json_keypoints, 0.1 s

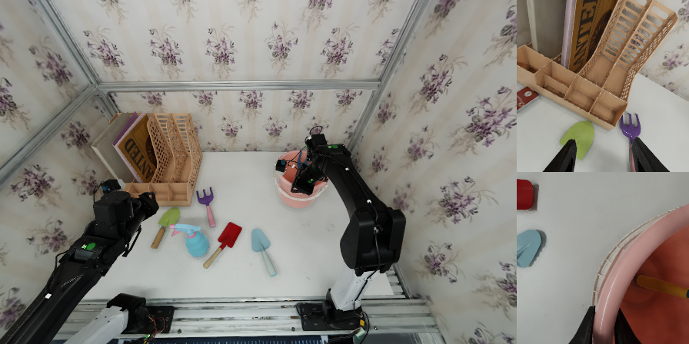R 383 -208 173, 19 35 -92, 93 -37 5, 15. L 305 299 228, 87 15 -48, 35 -86 36, 50. Camera -61 -65 795, 65 -1 -76, -1 -100 0
{"right": {"points": [360.0, -249.5, 283.2, 366.9, -201.2, 172.1, 399.7, -214.4, 174.1]}, "left": {"points": [201.2, 280.7, 285.5, 317.4, 269.1, 241.0, 292.7, 329.4, 215.6]}}

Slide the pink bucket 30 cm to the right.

{"right": {"points": [352.3, -263.8, 293.2, 371.9, -217.0, 183.9, 390.4, -224.3, 186.0]}, "left": {"points": [201.3, 280.7, 285.6, 317.3, 269.3, 240.7, 292.6, 329.3, 215.6]}}
